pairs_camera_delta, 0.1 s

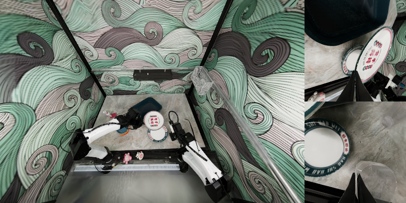R 185 281 799, -8 19 98, 93 -34 14, 7. L -80 200 805, 54 31 78, 72 -65 -24, 4. Camera 894, -1 -65 -76

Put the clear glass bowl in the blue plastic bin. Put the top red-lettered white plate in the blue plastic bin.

R: position x=+0 y=+0 z=+0 rotation rx=+0.1 ry=+0.0 rz=+0.0 grip=-7 | L: position x=-25 y=-19 z=+10 rotation rx=-2.9 ry=+1.5 rz=+5.5 grip=-4
